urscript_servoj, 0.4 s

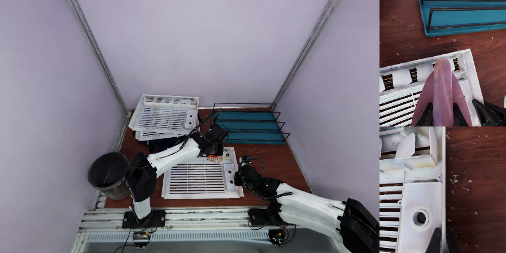R joints 46 53 16 -16 20 42, 202 -180 41, 63 15 -77, 0 -98 -19, 4. L joints -54 103 88 -42 -8 -40, 289 -55 173, 42 -36 -83, -27 -93 26, 18. Camera -116 77 861, 63 0 -78, -1 -100 -1
servoj([0.7960, 0.9330, 0.2761, -0.2832, 0.3449, 0.7352]) # right
rq_move(243) # right
servoj([-0.9483, 1.8039, 1.5417, -0.7362, -0.1386, -0.6913]) # left
rq_move(200) # left

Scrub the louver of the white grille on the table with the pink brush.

servoj([0.8025, 0.9322, 0.2769, -0.2847, 0.3409, 0.7380]) # right
rq_move(255) # right
servoj([-0.8238, 1.5903, 1.3387, -0.7487, -0.1389, -0.6128]) # left
rq_move(255) # left
